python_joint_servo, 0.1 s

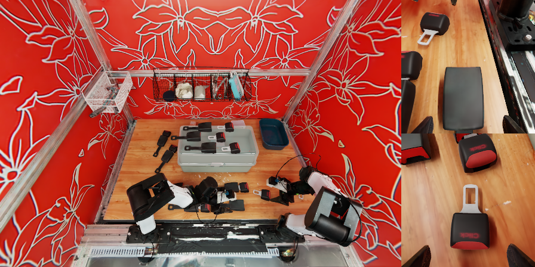R joints -31 77 38 -63 -33 -110, 172 -301 61, 14 56 -82, 97 -26 -1, 73. L joints -60 100 33 31 29 19, 122 -76 45, -7 -85 -53, -100 7 2, 69. Camera -129 66 887, 65 0 -76, 0 -100 0
right.servo_j([-0.536, 1.342, 0.655, -1.096, -0.580, -1.915])
right.gripper.move(0.073)
left.servo_j([-1.048, 1.749, 0.569, 0.535, 0.500, 0.328])
left.gripper.move(0.069)

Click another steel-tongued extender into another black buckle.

right.servo_j([-0.477, 1.375, 0.557, -0.909, -0.586, -1.821])
right.gripper.move(0.074)
left.servo_j([-1.086, 1.906, 0.596, 0.702, 0.444, 0.290])
left.gripper.move(0.070)
